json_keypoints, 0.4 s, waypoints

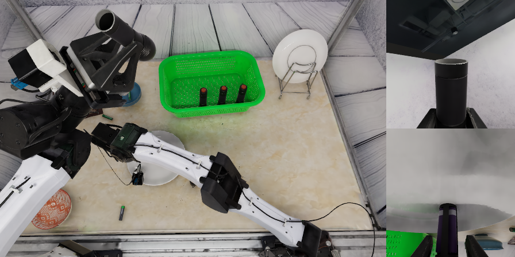R 343 135 54, 50 -7 -86, 14 99 0, 35. L 255 67 565, 21 -74 63, -83 -48 -29, 27. Camera -24 -5 800, 49 -3 -87, -8 -100 -1
{"right": {"points": [283.5, 143.4, 157.7, 339.6, 108.2, 53.9, 347.3, 162.4, 54.1]}, "left": {"points": [230.3, 156.3, 489.1, 235.9, 55.7, 558.3, 274.9, 78.2, 571.9]}}

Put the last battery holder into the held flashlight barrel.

{"right": {"points": [283.1, 143.4, 156.9, 338.9, 110.6, 52.9, 345.8, 159.5, 52.9]}, "left": {"points": [230.5, 156.0, 488.6, 247.5, 61.9, 561.8, 264.2, 71.4, 567.5]}}
